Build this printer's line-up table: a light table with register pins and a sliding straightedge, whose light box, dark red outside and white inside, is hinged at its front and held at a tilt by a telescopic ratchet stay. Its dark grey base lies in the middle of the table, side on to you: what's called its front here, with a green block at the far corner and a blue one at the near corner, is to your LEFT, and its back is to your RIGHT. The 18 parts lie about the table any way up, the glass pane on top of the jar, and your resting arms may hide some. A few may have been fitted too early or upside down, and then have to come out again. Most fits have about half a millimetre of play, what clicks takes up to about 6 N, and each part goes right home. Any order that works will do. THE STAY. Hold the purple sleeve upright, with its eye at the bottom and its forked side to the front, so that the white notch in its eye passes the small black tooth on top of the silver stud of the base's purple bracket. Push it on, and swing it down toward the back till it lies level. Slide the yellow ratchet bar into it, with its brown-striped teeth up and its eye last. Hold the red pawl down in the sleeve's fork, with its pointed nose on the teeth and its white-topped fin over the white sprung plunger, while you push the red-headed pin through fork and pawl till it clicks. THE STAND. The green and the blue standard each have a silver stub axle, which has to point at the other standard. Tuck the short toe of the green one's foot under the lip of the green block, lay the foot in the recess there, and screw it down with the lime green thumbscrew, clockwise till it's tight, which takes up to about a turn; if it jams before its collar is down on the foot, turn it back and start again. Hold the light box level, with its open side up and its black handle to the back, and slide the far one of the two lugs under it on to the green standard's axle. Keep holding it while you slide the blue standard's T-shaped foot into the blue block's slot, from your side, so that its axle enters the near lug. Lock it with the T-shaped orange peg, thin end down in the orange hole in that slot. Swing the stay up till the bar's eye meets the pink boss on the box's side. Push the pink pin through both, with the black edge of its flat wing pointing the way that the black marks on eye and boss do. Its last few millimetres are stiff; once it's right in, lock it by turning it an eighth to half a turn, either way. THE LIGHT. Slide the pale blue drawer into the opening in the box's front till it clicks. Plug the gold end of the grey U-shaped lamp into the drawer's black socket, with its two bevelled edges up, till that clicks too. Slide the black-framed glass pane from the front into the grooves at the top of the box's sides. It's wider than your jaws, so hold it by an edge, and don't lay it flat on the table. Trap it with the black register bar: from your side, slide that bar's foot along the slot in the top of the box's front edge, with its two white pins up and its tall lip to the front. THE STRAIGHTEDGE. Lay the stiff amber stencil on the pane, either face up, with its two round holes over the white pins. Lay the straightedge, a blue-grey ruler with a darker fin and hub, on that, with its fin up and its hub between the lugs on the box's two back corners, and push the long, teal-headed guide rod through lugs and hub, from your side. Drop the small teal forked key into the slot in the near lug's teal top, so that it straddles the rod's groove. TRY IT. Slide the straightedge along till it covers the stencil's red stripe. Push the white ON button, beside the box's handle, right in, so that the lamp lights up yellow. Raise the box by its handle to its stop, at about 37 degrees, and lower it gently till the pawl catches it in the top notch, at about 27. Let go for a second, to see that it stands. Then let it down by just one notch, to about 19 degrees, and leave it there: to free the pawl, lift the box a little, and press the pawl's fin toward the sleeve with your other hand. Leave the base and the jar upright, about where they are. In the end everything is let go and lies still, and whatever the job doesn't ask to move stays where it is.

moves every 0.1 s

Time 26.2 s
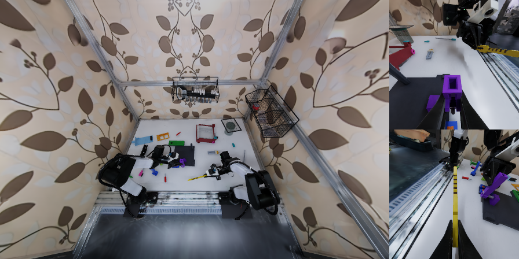C550 R511707308411542483474483595008 L473705334594533497497499400020

L500499505
L500500504
L500500504
L501500504
L501500504
L501500504
L501500504
L501500504
L501500504
L500498506505498501490
L500497508507497501490
L503497508508497507490
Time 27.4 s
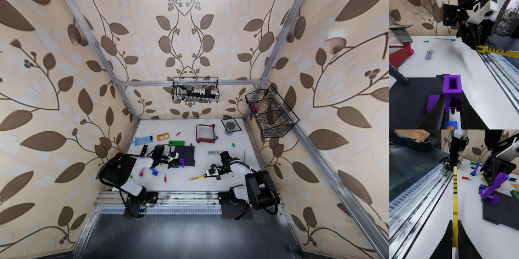C550 R511707308411542483474483595008 L473705335594533496496498400020

L506497508509496513490
L502497510506496506490
L497498509503496497490
L496497505501498493490
L494497502501501488490
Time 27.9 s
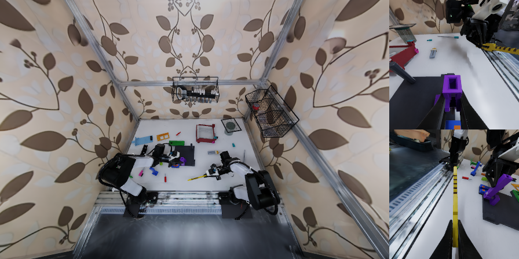C550 R511707308411542483474483595008 L474705338594535500499503400020

L492497500500503485490
L493497498500503487490
L498497497501501497490
L503497497502498508490
L503498497502498509490
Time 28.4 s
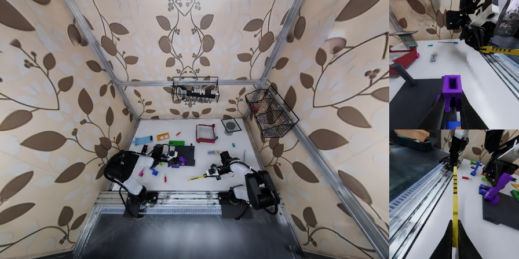C550 R512707308411542483474483595008 L473705338596529498498503400020

L501498498502498507490
L500498498501499503490
L500498498
L500497498
L499497499
